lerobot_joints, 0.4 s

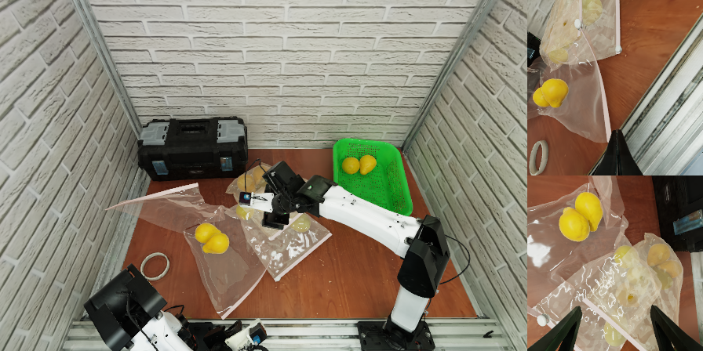R joints 49 104 93 -45 -1 -40, 307 54 186, 34 43 -84, 94 -10 33, 76. L joints -130 83 35 -66 -48 -79, 17 134 72, 74 -27 -62, -64 -55 -53, 0. Camera -127 67 883, 63 -1 -78, -1 -100 0
{"right_j1.pos": 49.5, "right_j2.pos": 104.5, "right_j3.pos": 93.1, "right_j4.pos": -45.2, "right_j5.pos": -0.8, "right_j6.pos": -39.6, "right_grip.pos": 83, "left_j1.pos": -130.3, "left_j2.pos": 83.0, "left_j3.pos": 34.9, "left_j4.pos": -66.1, "left_j5.pos": -47.7, "left_j6.pos": -79.0, "left_grip.pos": 0}

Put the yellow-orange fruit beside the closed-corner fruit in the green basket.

{"right_j1.pos": 57.1, "right_j2.pos": 115.9, "right_j3.pos": 106.9, "right_j4.pos": -53.6, "right_j5.pos": 0.6, "right_j6.pos": -49.5, "right_grip.pos": 83, "left_j1.pos": -130.3, "left_j2.pos": 83.0, "left_j3.pos": 34.9, "left_j4.pos": -66.1, "left_j5.pos": -47.7, "left_j6.pos": -79.0, "left_grip.pos": 0}
